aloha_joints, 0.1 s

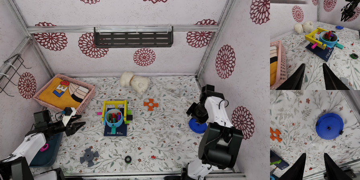R joints -19 92 72 -62 -6 25, 303 -386 130, 17 6 -98, -67 -73 -16, 44. L joints 15 69 31 -12 60 45, 286 233 156, 54 -76 -37, -81 -58 0, 45. Camera -136 -55 900, 65 -1 -76, -2 -100 0
[0.265, 1.212, 0.548, -0.207, 1.050, 0.789, 0.51, -0.329, 1.601, 1.253, -1.088, -0.112, 0.435, 0.51]

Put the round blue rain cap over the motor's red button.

[0.265, 1.212, 0.548, -0.207, 1.050, 0.789, 0.52, -0.317, 1.781, 1.395, -1.131, -0.045, 0.641, 0.52]
